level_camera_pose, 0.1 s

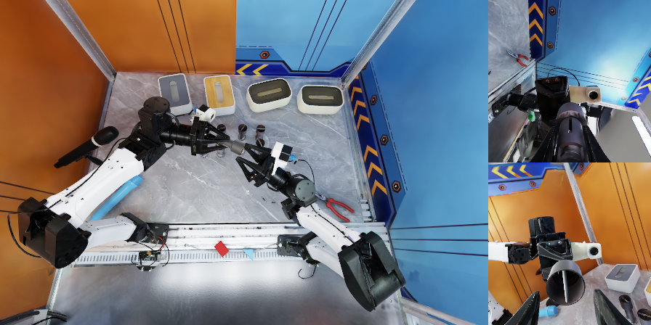R 30 552 223, -82 -32 48, 39 32 86, 54. L -27 537 253, 99 11 -10, 12 -97 19, 26. Camera 849, 5 94 33, 100 -5 0
R508638306418468548539532586054 L493634313599511490512403519026

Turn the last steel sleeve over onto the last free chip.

R506634307420464548540529587054 L493634313599511490512403519012
